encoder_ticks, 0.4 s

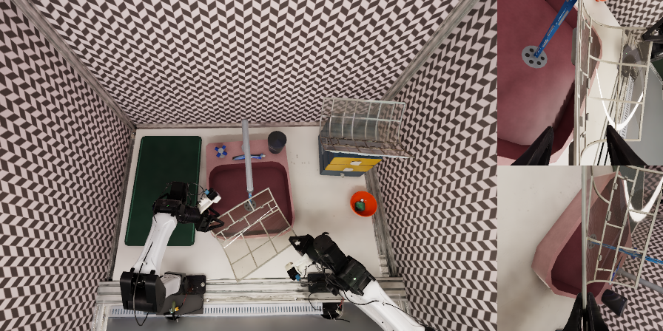R joints 42 37 38 -43 -9 -98, 154 -130 181, 42 60 -68, 41 54 73, 2. L joints -7 84 61 -64 54 39, 235 142 170, -8 -81 -59, -69 -38 62, 51. Camera 89 27 1150, 35 0 -94, -1 -100 0
2531,2472,2475,1555,1948,937,2,1967,3009,2746,1315,2661,2487,51

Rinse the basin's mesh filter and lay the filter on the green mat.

2531,2472,2475,1555,1947,937,0,2003,2948,2816,1211,2604,2573,51
